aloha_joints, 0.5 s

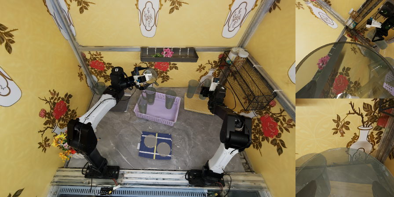R joints -10 108 69 26 -6 0, 560 -388 208, 97 -6 -24, -7 -100 -2, 80. L joints -18 96 86 10 44 51, 440 45 404, 48 -88 -1, -56 -30 -77, 80. Camera -120 16 883, 63 4 -78, 6 -100 -1
[-0.322, 1.676, 1.509, 0.170, 0.771, 0.882, 0.89, -0.181, 1.882, 1.197, 0.452, -0.113, 0.004, 0.89]

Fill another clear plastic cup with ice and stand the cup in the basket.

[-0.417, 2.047, 2.135, -0.240, 0.943, 1.467, 0.75, 0.063, 1.446, 0.887, 0.332, -0.142, -0.017, 0.88]
